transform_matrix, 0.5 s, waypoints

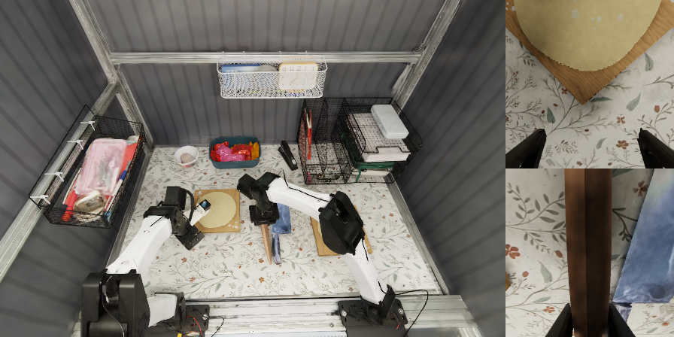R 295 19 47, -2 -2 -100, 9 -100 2, 27. L 258 293 81, 28 -1 -96, -69 -70 -20, 88. Camera -117 65 882, 63 -1 -77, -2 -100 -1
right matrix: 0.996 0.090 -0.020 0.295 0.090 -0.996 -0.020 0.019 -0.022 0.018 -1.000 0.047; gripper: 0.027
left matrix: 0.667 -0.690 0.282 0.258 -0.717 -0.697 -0.008 0.293 0.202 -0.197 -0.959 0.081; gripper: 0.088

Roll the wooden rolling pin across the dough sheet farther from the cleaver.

right matrix: 0.888 0.458 0.043 0.283 0.459 -0.887 -0.045 -0.059 0.018 0.060 -0.998 0.072; gripper: 0.017
left matrix: 0.668 -0.689 0.283 0.258 -0.717 -0.698 -0.007 0.293 0.202 -0.198 -0.959 0.081
